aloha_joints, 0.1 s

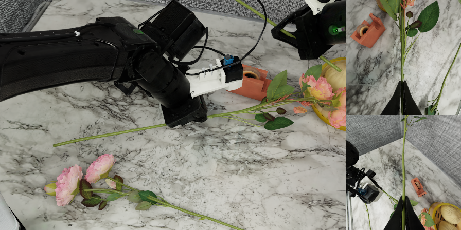R joints 21 101 97 -42 -30 -22, 404 -47 275, 37 69 -63, 85 -52 -6, 4. L joints -32 95 68 -35 15 28, 316 58 127, 24 -45 -86, -89 -45 -1, 4. Camera -116 -6 711, 58 15 -80, 26 -97 0
[-0.555, 1.667, 1.192, -0.618, 0.266, 0.492, 0.04, 0.366, 1.762, 1.694, -0.732, -0.532, -0.392, 0.04]

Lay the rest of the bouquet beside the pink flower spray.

[-0.573, 1.767, 1.263, -0.644, 0.405, 0.717, 0.00, 0.366, 1.762, 1.694, -0.732, -0.532, -0.392, 0.00]
